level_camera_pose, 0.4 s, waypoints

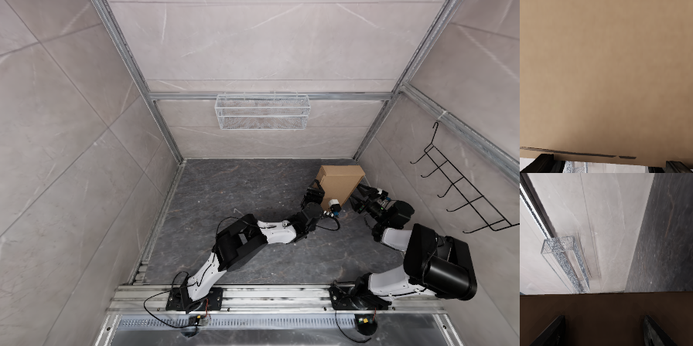R 423 626 430, -43 5 90, -4 100 -8, 69. L 238 609 433, 31 1 95, -4 100 0, 70. Camera 801, 0 76 65, 100 0 0
R606657358457505590496600492069 L560652358531501595496600500070

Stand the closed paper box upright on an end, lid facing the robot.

R604658357451501587499600498070 L564657353540502591497600499070
